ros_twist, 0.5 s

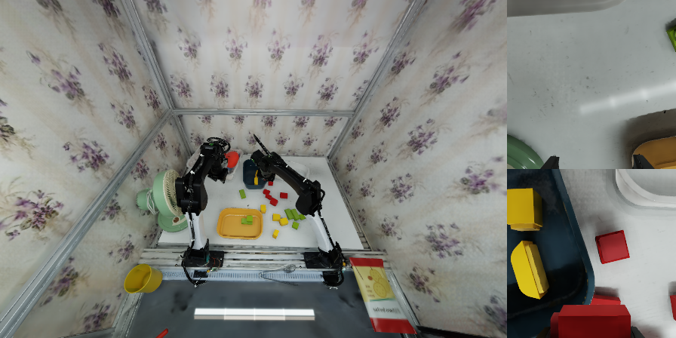R 421 -25 135, 38 -12 -92, -28 -96 1, 42. L 374 256 155, -1 -1 -100, -28 -96 1, 43. Camera -148 66 854, 66 -1 -75, 1 -100 2

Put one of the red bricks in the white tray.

right_twist: {linear: {x: 0.106, y: -0.094, z: -0.005}, angular: {x: 0.00, y: -0.06, z: 0.10}}
right_gripper: {position: 0.000}
left_twist: {linear: {x: 0.000, y: 0.000, z: 0.000}, angular: {x: 0.00, y: 0.00, z: 0.00}}
left_gripper: {position: 0.043}
